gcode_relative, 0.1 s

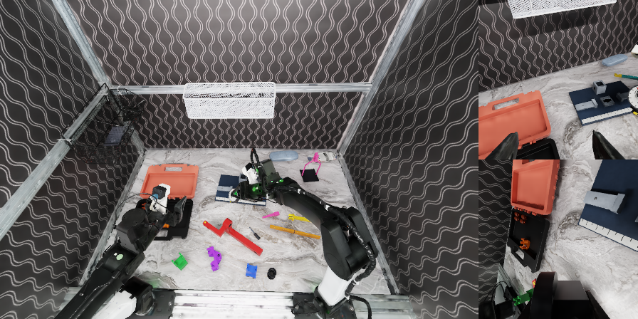R 352 -7 157, 21 75 -63, 25 -66 -70, 39. L 286 208 250, 94 -28 -22, -30 -95 -9, 69. Camera -82 -44 870, 66 4 -75, 3 -100 -3

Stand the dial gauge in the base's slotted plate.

T1 G91 G1 X5.9 Y-0.2 Z-3.4 A-2.3 B-0.6 C-1.5 S0.0
T2 G91 G1 X2.2 Y13.7 Z-3.0 A-0.2 B-0.5 C2.4 S69.6
